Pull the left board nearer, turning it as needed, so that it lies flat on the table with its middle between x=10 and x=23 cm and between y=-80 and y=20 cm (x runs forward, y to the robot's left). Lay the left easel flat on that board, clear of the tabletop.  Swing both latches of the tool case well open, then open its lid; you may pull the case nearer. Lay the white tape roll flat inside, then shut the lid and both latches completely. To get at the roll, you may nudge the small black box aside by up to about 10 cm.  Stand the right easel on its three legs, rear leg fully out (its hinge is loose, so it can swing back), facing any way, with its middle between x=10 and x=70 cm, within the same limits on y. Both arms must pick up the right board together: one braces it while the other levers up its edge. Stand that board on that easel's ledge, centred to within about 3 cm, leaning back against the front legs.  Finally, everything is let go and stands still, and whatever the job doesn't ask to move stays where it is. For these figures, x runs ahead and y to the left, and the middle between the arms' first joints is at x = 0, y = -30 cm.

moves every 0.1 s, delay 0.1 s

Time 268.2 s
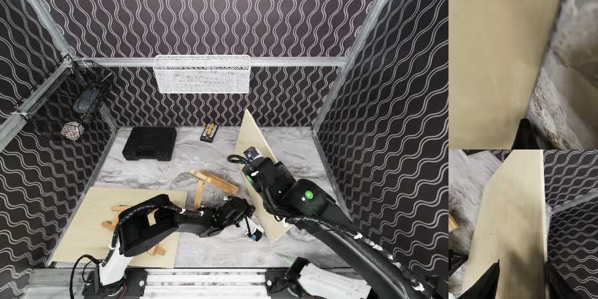C551 R534625334522558579576439524052 L528695332571555545454584471000

R480514490497504492500 L499504498
R478513492498503493500 L499504498
R479513493498504496500 L499504498
R477512493498502499500 L499504498
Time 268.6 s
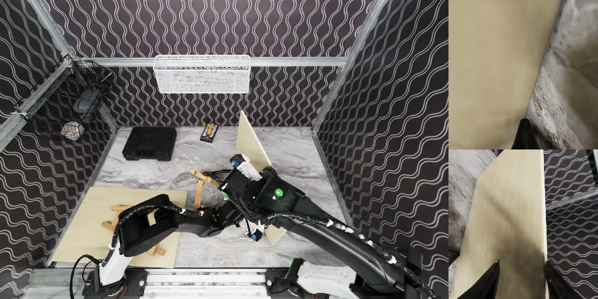C551 R528626331533551580564426521052 L528695332571555545454584471000

R476510495498502502500 L499504498
R479508497498503504500 L499504498
R478507499498503506500 L499504498
R477506501500503508500 L499504498
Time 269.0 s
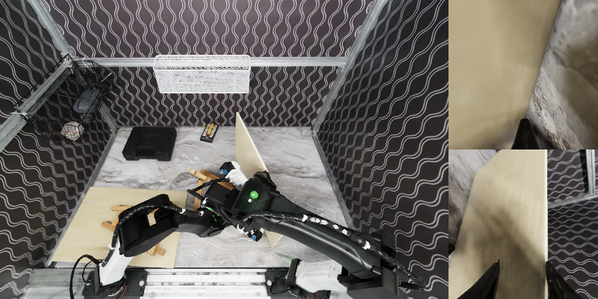C551 R524626328538546580554418521051 L528695332571555545453584471000

R481505503500503511500 L499504498
R481500504500503512500 L499503498
R479495505501503513500 L499503498
R478495507501503514500 L499503498
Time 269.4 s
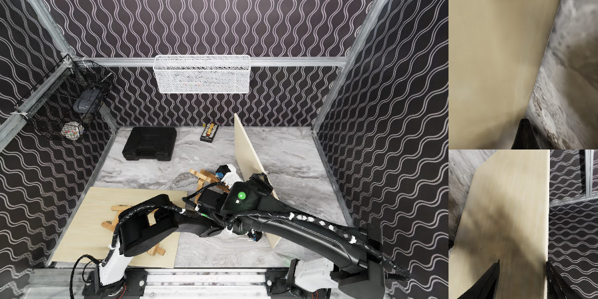C551 R522627326541546579550416522051 L528695332571555544453584471000

R482495508503503513500 L498503498
R486496509503503512500 L498503499
R487496509504503511500 L498503499
R488496509504502511500 L498503499
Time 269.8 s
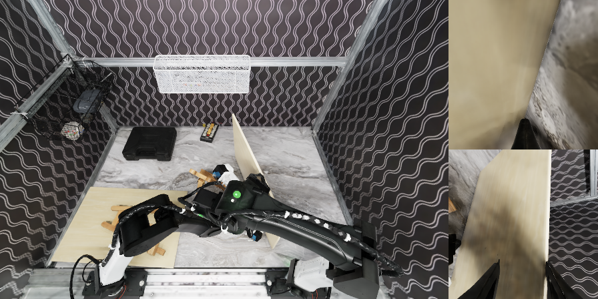C551 R521627326540548578552418524051 L528695332571555544453584472000

R488496509504502510500 L498503499
R488496509504502510500 L499503499
R488496509504501509500 L499503499
R490496509505501508500 L499502499
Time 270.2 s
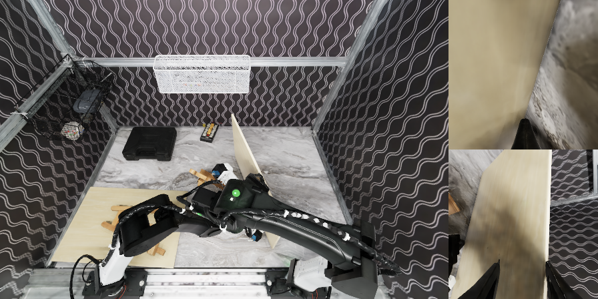C551 R519626326539550577555420524051 L528695332571555544453584472000

R492496508505501507500 L499502499
R492497507505500506500 L499502500
R493497506504500505500 L499502500
R496497504503500503500 L499502500
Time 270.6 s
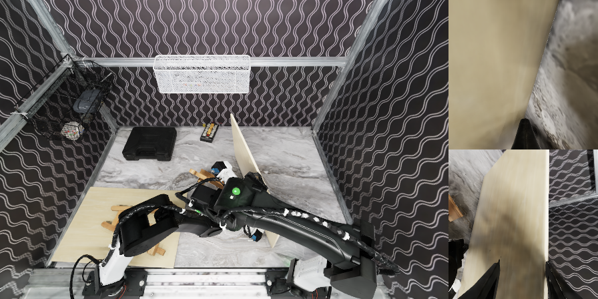C551 R518626327538551578559422522051 L528695332571555544453584472000

R499497502 L499502500
R500498501 L499502500
R501498500 L498502500
R502498500
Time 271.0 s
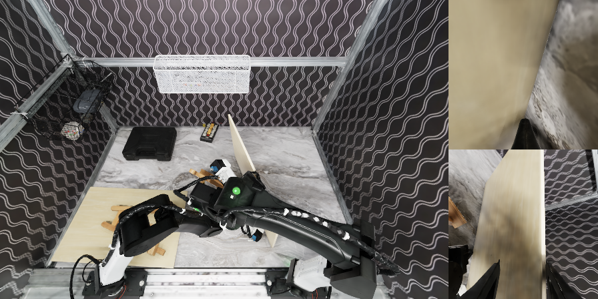C551 R517626328536550578562424521051 L528695332572554544454584472000

R502498500
R502498500
R502498500
R502498500
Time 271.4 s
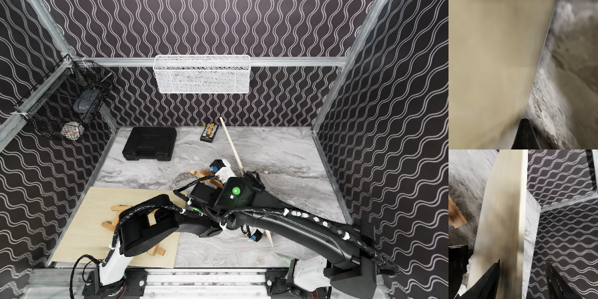C551 R516626328536550578562424521051 L528695332572554544454584472000

R502498500
R502498500
R502498500
R501498500
hold
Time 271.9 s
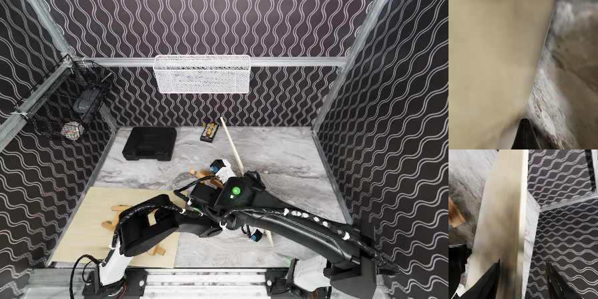C551 R517626328536550578561423521051 L528695332572554544454584472000

hold
hold
hold
R494504507499498509491
R487507514496496518491
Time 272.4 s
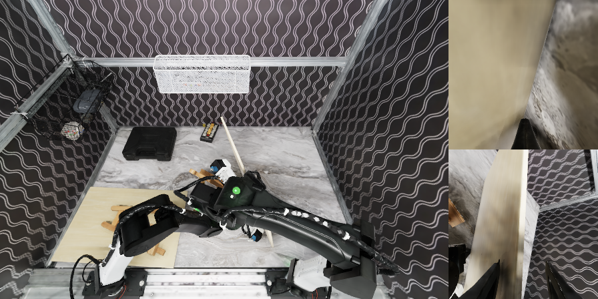C551 R517626328537550579560423521049 L528695332572554544454584472000

R489508518495496523495
R490509517495496526500
R489510516495495526500
R487510516494494526500
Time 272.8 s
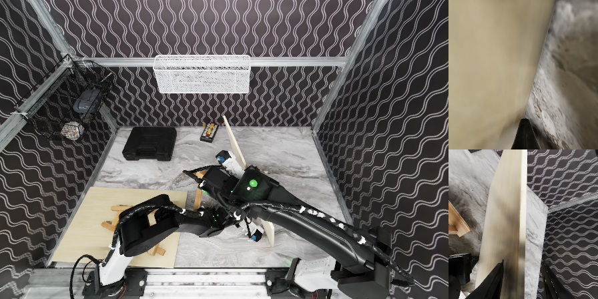C551 R518626334529557577572434521043 L528695332572554544454584472000

R486510516494494527500
R485508516495493527500
R484507515496493528500
R483506516496493528500
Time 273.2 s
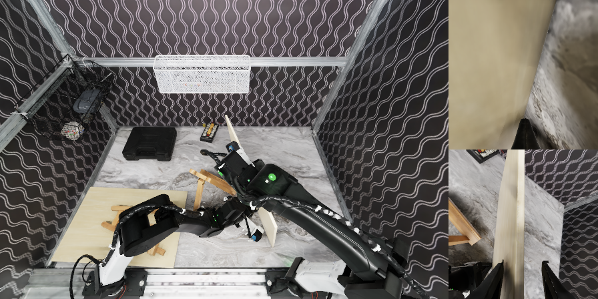C551 R520629339518565574584451523043 L528695332572554544454584472000

R485506516497494527500
R487508517497495525500
R490509514497496521487
R492511512497498517487
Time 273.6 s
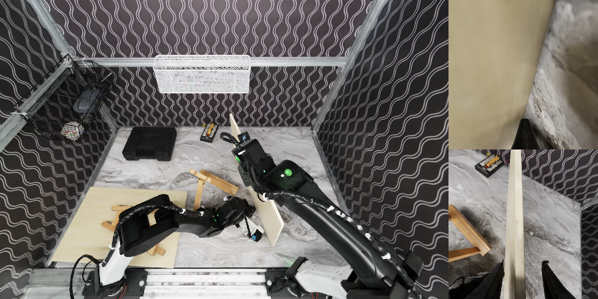C551 R522629345505568573593469521040 L528695332572554544454584472000

R483512505497495513493
R474513499496493509500
R474513497496493507500
R478512497496494506500
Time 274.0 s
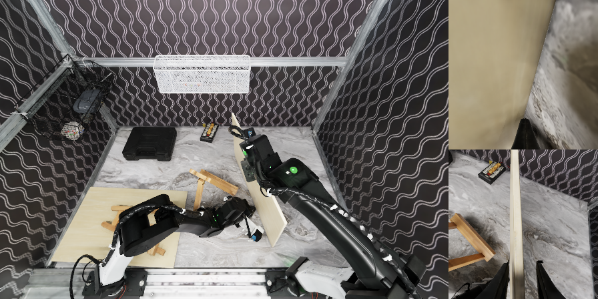C551 R522628347501568574595477521030 L528695332572554544454584472000

R482512498496495506470
R484512499496496506470
R488513499497498504486
R487509499498497506492
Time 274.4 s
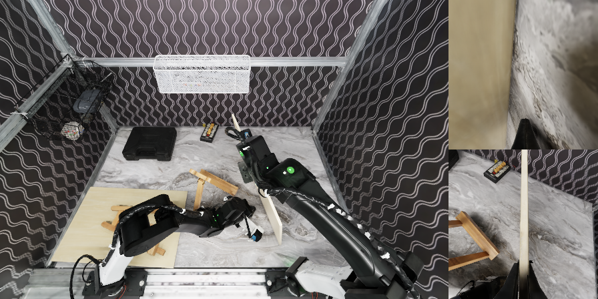C551 R520629346499569573594477523008 L528695332572554544454584472000

R487509499498497506492
R488509499498497506492
R487509499498497506492
R487509499498497506492
R491505496496497504492 L492496496
R495502493494498502492 L486490492499499502500
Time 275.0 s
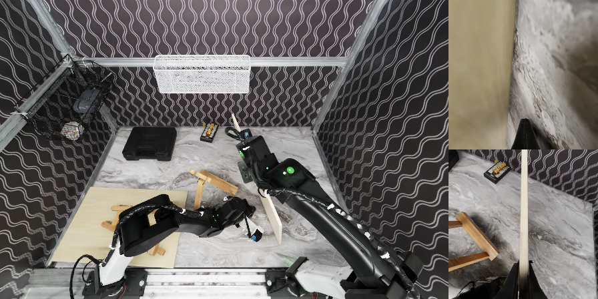C551 R520629347498568573595477523008 L528695332572554544454584472000

R497491491493498501492 L478485488498499503500
R498481490492498499492 L475480488498498503500
R501468488493497498492 L469470486495495501540
R503457488495497499492 L465460485494493498540
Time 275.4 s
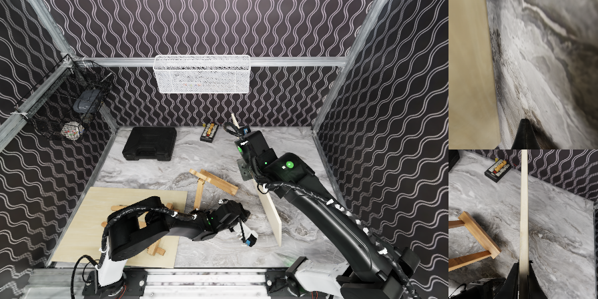C551 R519626346499572570595478524008 L521695326569559542449581469006

R505449489497497499492 L452458481489488497527
R505442491500498499492 L442462477485485497500
R499435499504496501492 L442458478484481495500
R495431504508495503492 L444455480485479492500
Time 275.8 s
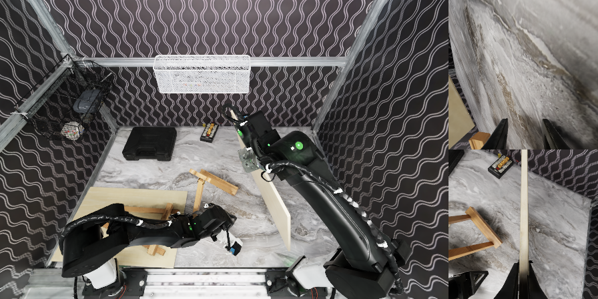C551 R519614344499576565594478527008 L501692315559572536445569454039

R488442506509491504492 L450449483486478489500
R485453506510489503492 L455443486488477486500
R485470502507487501492 L460438487489477484500
R483478501507486500492 L460441486489477484500
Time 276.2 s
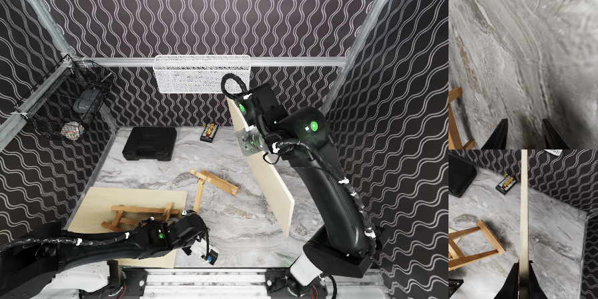C551 R516599347493573568593480531008 L476688304546583530450552431039

R482482501507485501492 L459445484488478484500
R481482501508485502492 L457449482488478485500
R480481503509485503492 L467440489493480480500
R478482505509485503492 L476432497498481474500
